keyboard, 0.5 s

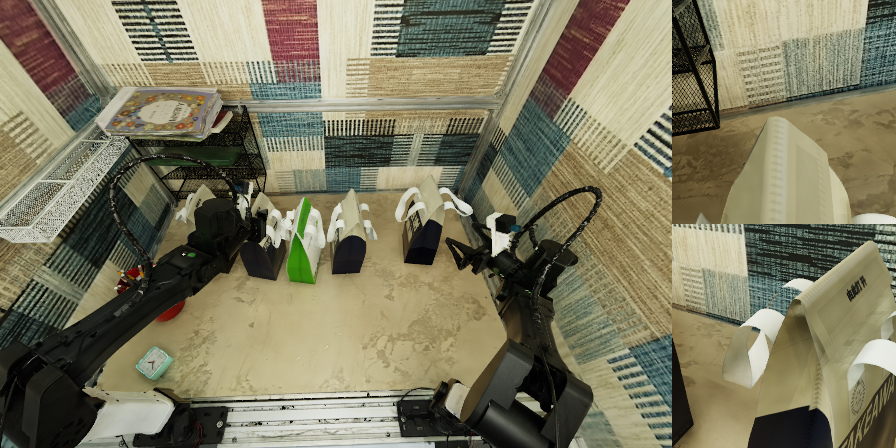R 314 548 409, -52 12 85, 86 2 52, 91. L -217 530 474, 14 38 91, 98 8 -19, 56. Camera 794, -1 78 63, 100 1 0

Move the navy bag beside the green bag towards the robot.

L> d1 r1 x12
